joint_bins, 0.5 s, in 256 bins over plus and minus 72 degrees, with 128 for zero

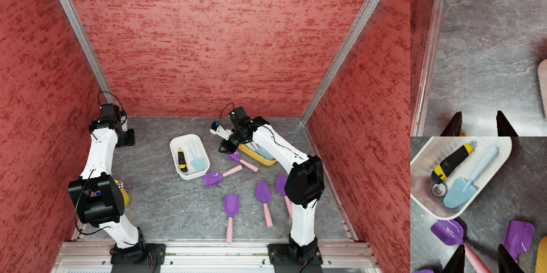R joints 28 117 108 -57 -18 -27, 403 -31 160, 21 44 -87, 86 -50 -5, 32. L joints 14 97 91 -57 2 2, 402 393 196, 44 8 -89, 18 -98 0, 36. Camera -125 62 887, 63 -1 -78, 0 -100 2

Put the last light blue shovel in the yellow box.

128 128 128 129 129 128 93 128 128 128 128 128 128 105
